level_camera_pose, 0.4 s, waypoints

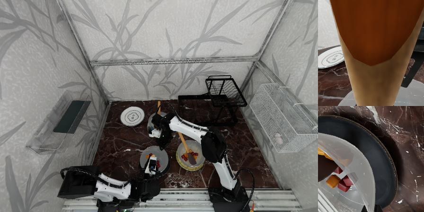R -16 813 374, -23 94 -26, 58 34 74, 6. L -71 762 296, 11 7 99, 97 20 -12, 17. Camera 904, -3 75 66, 100 4 0
R496703343477594474558534574006 L482691324511507599597520488017

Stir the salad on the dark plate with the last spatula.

R496703343477594474558534574002 L487690312532506594593517467000
